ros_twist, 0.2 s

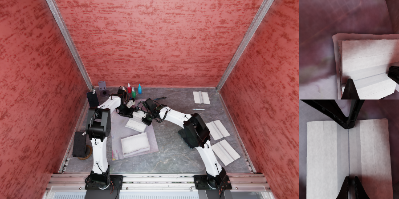R 383 94 34, 20 44 -87, 92 -40 1, 7. L 418 184 33, 5 -38 -92, -36 -87 34, 0. Camera -118 62 891, 63 -1 -77, 0 -100 1

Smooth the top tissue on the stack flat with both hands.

right_twist: {linear: {x: 0.017, y: 0.008, z: 0.127}, angular: {x: 0.12, y: -0.07, z: -0.02}}
right_gripper: {position: 0.006}
left_twist: {linear: {x: 0.013, y: -0.003, z: 0.120}, angular: {x: -0.04, y: -0.08, z: 0.03}}
left_gripper: {position: 0.000}
